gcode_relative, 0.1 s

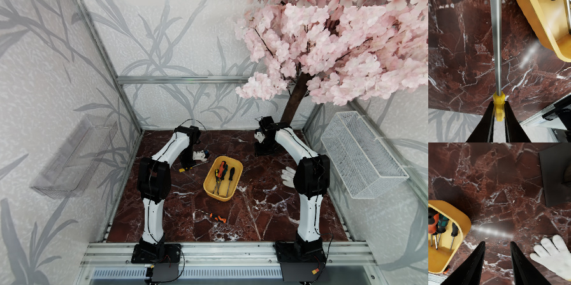R 445 -190 122, 15 13 -98, 20 -98 -10, 39. L 369 203 116, -7 13 -99, -93 -37 1, 16. Camera -115 59 900, 64 0 -77, 0 -100 0

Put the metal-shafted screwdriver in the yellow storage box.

T1 G91 G1 X0.0 Y0.0 Z0.0 A0.0 B0.0 C0.0 S39.7
T2 G91 G1 X-3.2 Y-7.7 Z-0.1 A-0.2 B0.0 C0.4 S0.0
